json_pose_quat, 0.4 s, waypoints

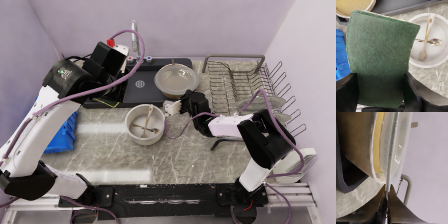R 424 -104 126, 85 38 -36, 33 12 93, 4. L 273 172 342, 69 2 -72, -18 -96 -20, 53. Camera -121 9 860, 51 -3 -86, -2 -100 2
{"right": {"position": [0.424, -0.104, 0.126], "rotation": [0.303, 0.456, 0.685, 0.480], "gripper": 0.004}, "left": {"position": [0.273, 0.172, 0.342], "rotation": [0.061, -0.920, 0.123, -0.368], "gripper": 0.053}}

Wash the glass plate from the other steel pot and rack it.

{"right": {"position": [0.412, -0.096, 0.171], "rotation": [0.311, 0.438, 0.684, 0.494], "gripper": 0.000}, "left": {"position": [0.282, 0.121, 0.335], "rotation": [0.072, -0.921, 0.106, -0.367], "gripper": 0.030}}
